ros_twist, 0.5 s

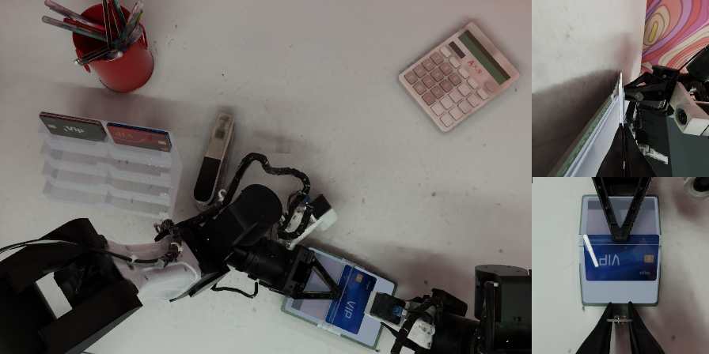R 176 -174 20, 12 59 -80, 98 -21 -1, 21. L 196 -82 39, -23 -90 -36, -7 -35 93, 0. Camera 158 -5 817, 23 6 -97, 18 -98 -1

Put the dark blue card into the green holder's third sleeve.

right_twist: {linear: {x: -0.001, y: -0.001, z: 0.001}, angular: {x: 0.00, y: 0.00, z: 0.00}}
right_gripper: {position: 0.000}
left_twist: {linear: {x: -0.002, y: -0.006, z: -0.002}, angular: {x: 0.00, y: 0.00, z: 0.00}}
left_gripper: {position: 0.000}
